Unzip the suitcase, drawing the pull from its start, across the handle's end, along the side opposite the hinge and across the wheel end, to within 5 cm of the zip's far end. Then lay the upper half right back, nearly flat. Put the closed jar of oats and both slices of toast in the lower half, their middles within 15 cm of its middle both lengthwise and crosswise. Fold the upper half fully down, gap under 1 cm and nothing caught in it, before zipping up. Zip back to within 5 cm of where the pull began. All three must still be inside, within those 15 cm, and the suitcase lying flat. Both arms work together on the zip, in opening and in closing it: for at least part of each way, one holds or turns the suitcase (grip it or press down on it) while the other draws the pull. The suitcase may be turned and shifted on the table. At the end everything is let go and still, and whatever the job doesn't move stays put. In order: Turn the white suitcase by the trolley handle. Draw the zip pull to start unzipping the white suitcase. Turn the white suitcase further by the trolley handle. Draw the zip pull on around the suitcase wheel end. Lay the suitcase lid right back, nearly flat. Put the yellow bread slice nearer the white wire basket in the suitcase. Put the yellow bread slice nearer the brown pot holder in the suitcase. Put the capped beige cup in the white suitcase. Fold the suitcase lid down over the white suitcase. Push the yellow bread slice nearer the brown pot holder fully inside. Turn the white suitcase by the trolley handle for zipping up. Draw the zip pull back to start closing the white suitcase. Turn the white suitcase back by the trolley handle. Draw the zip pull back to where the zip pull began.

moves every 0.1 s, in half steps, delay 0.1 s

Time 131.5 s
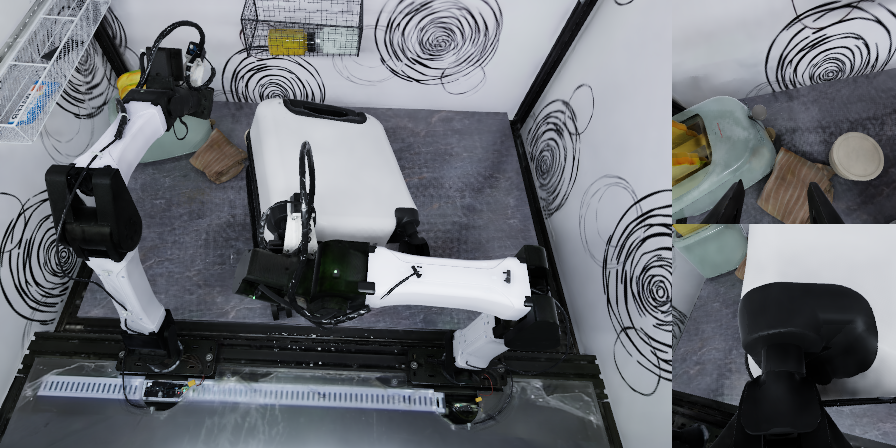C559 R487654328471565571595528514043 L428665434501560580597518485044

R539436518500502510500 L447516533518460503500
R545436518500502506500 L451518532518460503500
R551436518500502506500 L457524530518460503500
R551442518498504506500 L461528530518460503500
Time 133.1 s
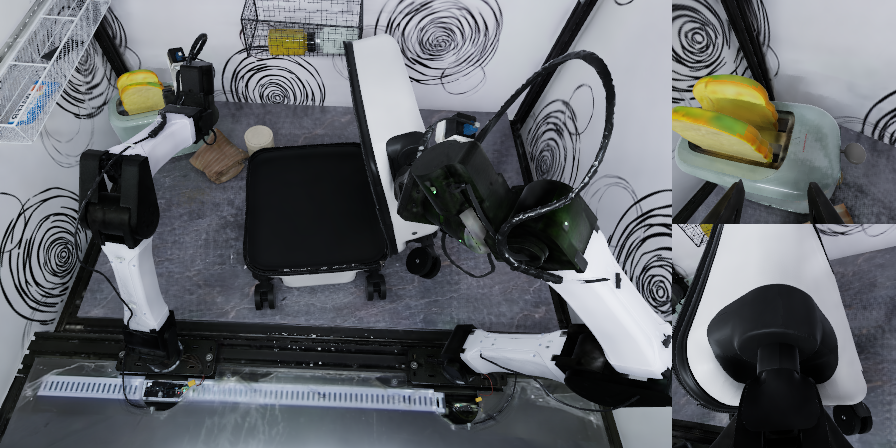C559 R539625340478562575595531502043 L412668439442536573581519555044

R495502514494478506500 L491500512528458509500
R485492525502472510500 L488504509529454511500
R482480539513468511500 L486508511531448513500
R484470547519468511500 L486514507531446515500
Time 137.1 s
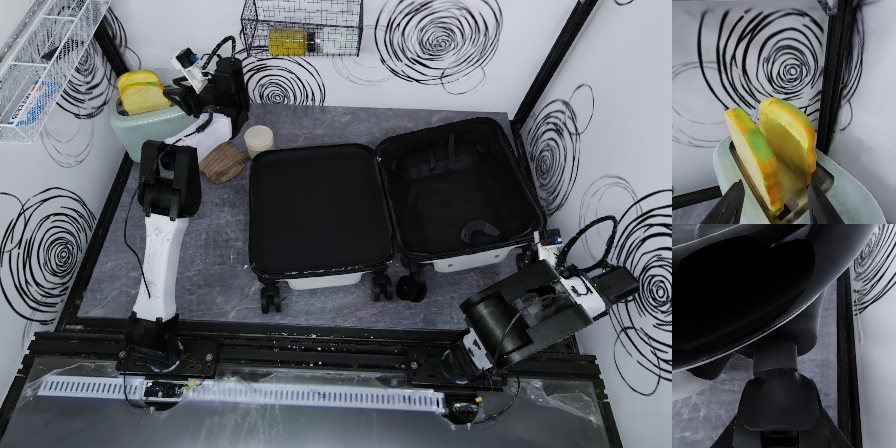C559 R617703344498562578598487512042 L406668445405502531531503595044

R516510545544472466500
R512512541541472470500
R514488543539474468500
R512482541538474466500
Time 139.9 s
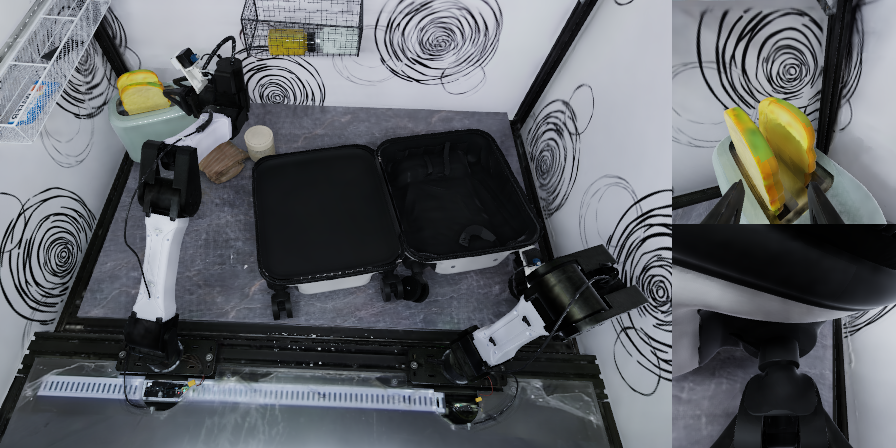C559 R622716348501546589591463518042 L406668445405502531531504595044

R476506503500494510500
R476506501500494510500
R476506501500494510500
R476506501501494512500
R476506501501494512500
R476506501501494512500
R476506501501494512500
R476506501501494512500 L488504495500496500500
R476506501501494512500 L476508491500492500500
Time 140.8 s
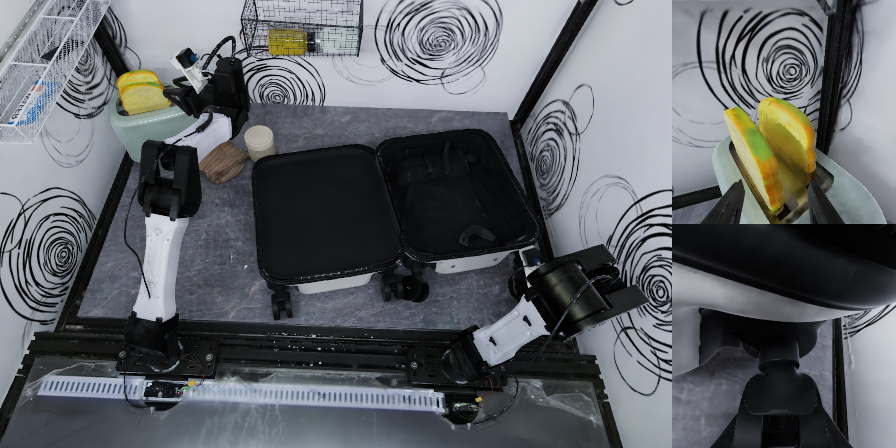C559 R622716348501545589591463518042 L406668445405502531531504595044

R476506501501494512500 L468514494500490500500
R476506501499494512500 L466514496502488500500
R476506501499494512500 L472516499502490500500
R476504501500494510500 L480516501502492500500
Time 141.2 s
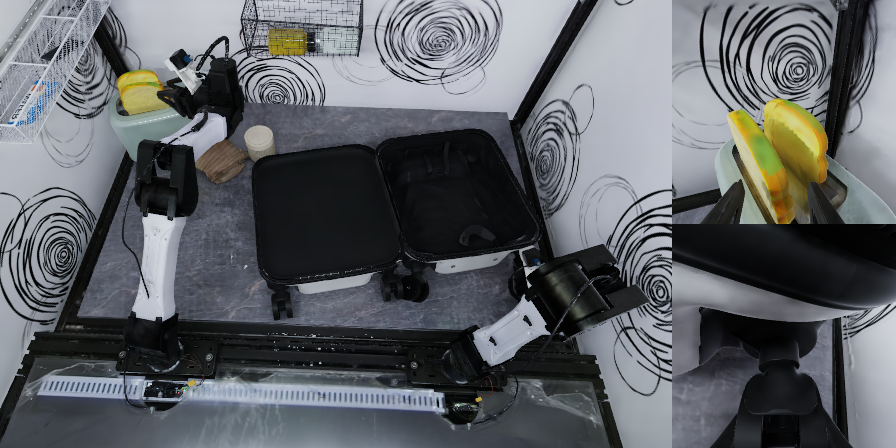C559 R622716348501545589591463518042 L402669444404503528528504596044

R478504501500496510500 L486512503502492500500
R478504501500496510500 L484506503504494500500
R478504501500496510500 L482504503504494500500
R480504501500496510500 L482504503504494500500
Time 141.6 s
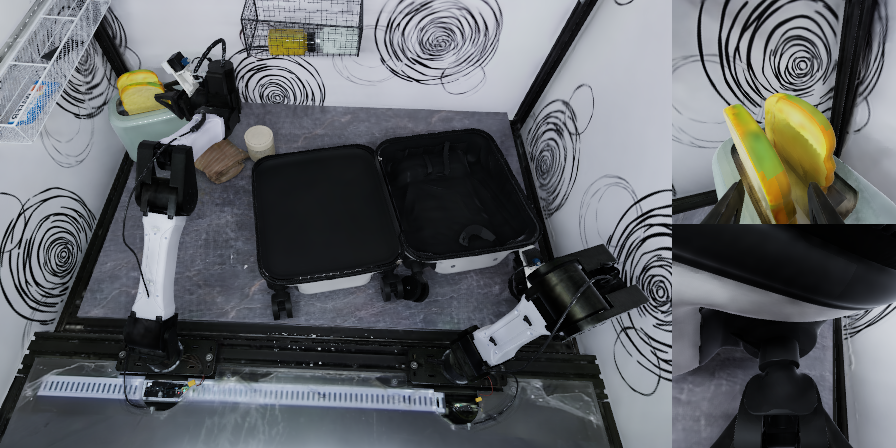C559 R621716348500545589591463519042 L399672445404503527527505596044

R480504501500496510500 L488504503504494500500
R480504499500496510500 L494502504
R480504499500496510500 L500500502504498500495
R480504499500496510500 L500498500504498500495
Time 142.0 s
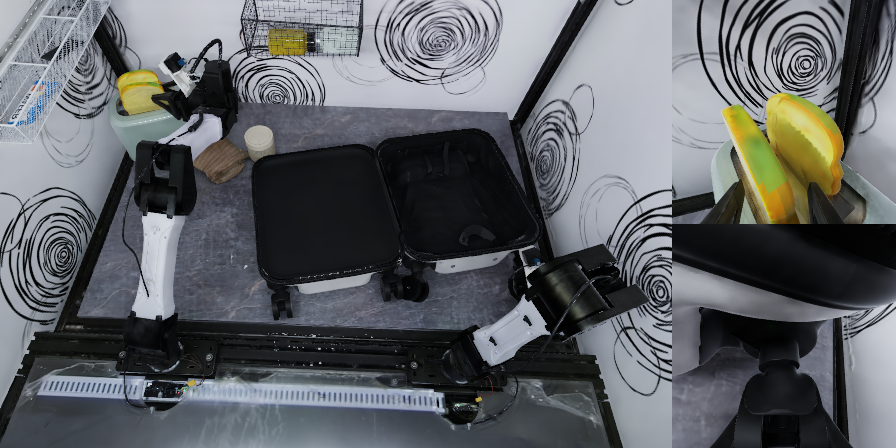C559 R621716348500545589591463519042 L397672445403503525525505597043

R480504499500496510500 L500498500504498500494
R480504499500496508500 L500498500504498500494
R480504499500496508500 L500498500504498500494
R480504499500496508500 L500498500504498500494
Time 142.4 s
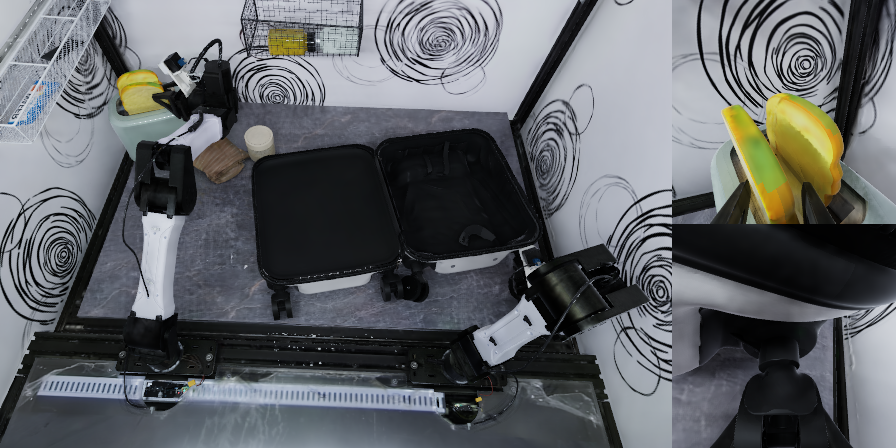C559 R621716348500545589591463519042 L397672445403503525525505597035

R480504499500496508500 L500498500504498500494
R480504499500496508500 L500498500502498500494
R482504499500496508500 L500498500502498500494
R482504499500496508500 L500498498500498500494
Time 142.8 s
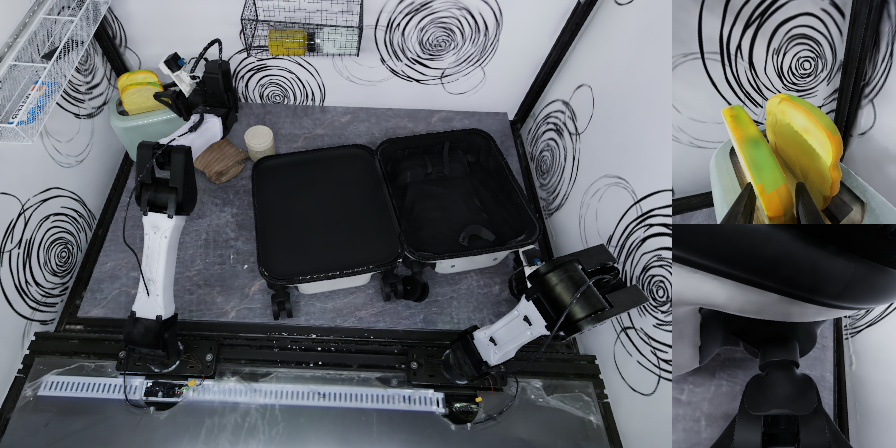C559 R621716348500545589591463519042 L397672445403503525525503597026

R482504499500496508500 L500502498500500500494
R482504499500496508500 L500502500498500500494
R482504499500496508500 L500504500498500502494
R482504499500496508500 L500504500498500502494
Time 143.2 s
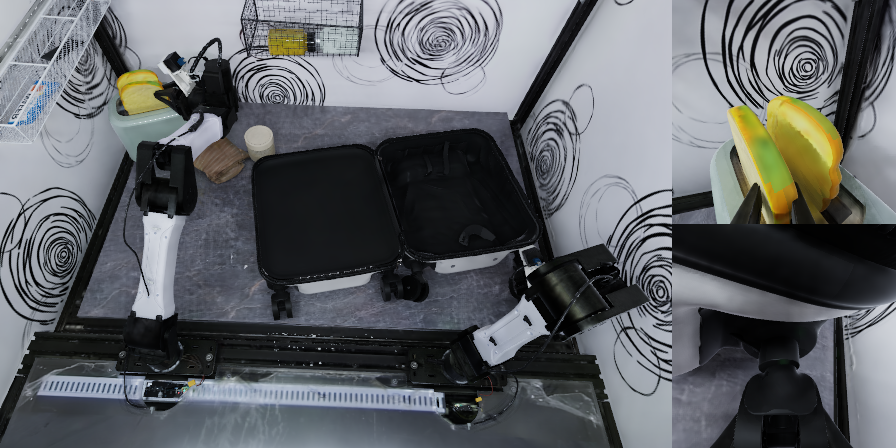C559 R621716348500546589591463519042 L397672445403502524524502597018

R482504499500496508500 L500504500498500500494
R482504499500496506500 L500506498496500500494
R482504499500496506500 L500506498496500500495
R482504499500496506500 L500504500496500500495
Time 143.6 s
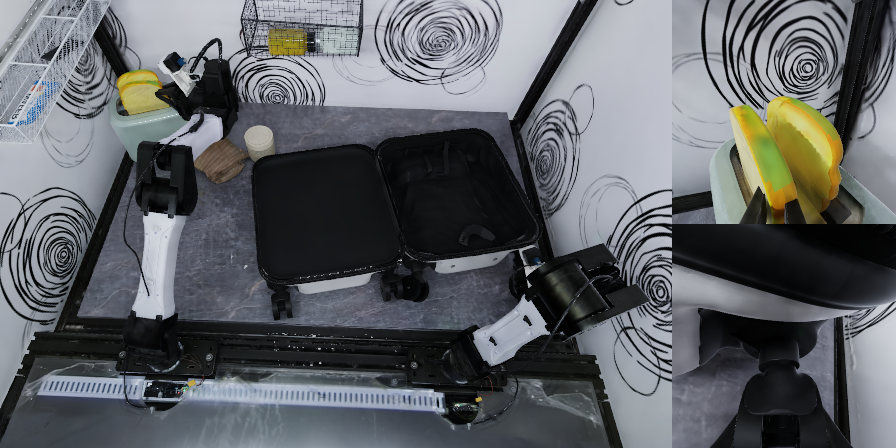C559 R621716348500546589591464519042 L397672445403502524524501597011

R482504499500496506500 L500504500496500500495
R482504499500496506500 L500502500496500500495
R482504499500496506500 L500502500494500500495
R482504499500496506500 L500502500494502502507
